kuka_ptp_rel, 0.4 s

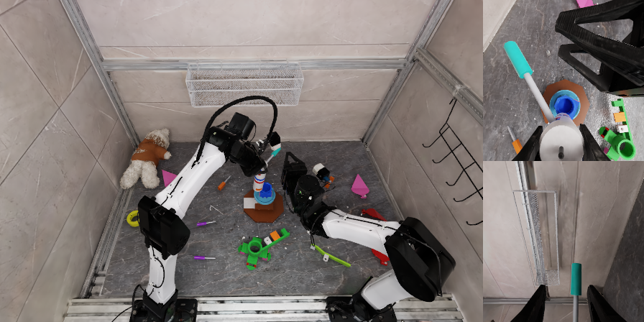R joints 39 89 45 44 33 90, 409 -99 265, 100 10 -1, 0 -1 -100, 42. L joints -32 114 121 -65 21 30, 382 -5 263, 23 -57 -79, -93 -37 0, 36. Camera -122 67 897, 64 -1 -77, -1 -100 0

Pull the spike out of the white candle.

R: GRIP(41.1)
L: PTP_REL {A1 -0.13, A2 -0.26, A3 -0.42, A4 0.23, A5 -0.19, A6 -0.37}
L: GRIP(21.5)
